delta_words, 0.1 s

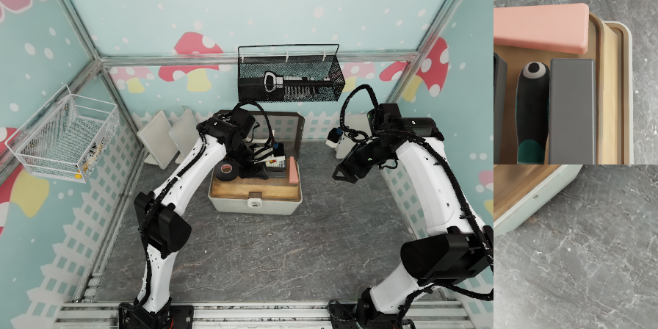R 298 536 420, -27 92 29, 68 -3 73, 69. L 56 566 426, 60 80 3, -2 5 -100, 21. Camera 795, 0 77 63, 100 0 0

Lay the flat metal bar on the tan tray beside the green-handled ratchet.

R right 0 open 1 L right 4 down 32 tipnear 4 cw 1 tipleft 3 close 21
